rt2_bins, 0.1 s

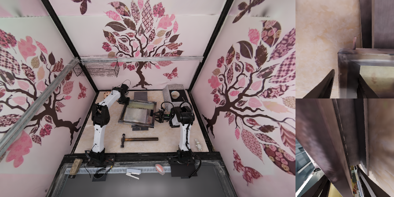R 333 -116 80, 11 99 -3, -19 -1 -98, 61. L 474 163 97, 21 -3 -98, -15 -99 0, 49. Camera -139 -58 899, 65 0 -76, -2 -100 -1

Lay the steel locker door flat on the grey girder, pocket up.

0 127 126 130 125 138 124 48 126 129 135 128 126 128 116
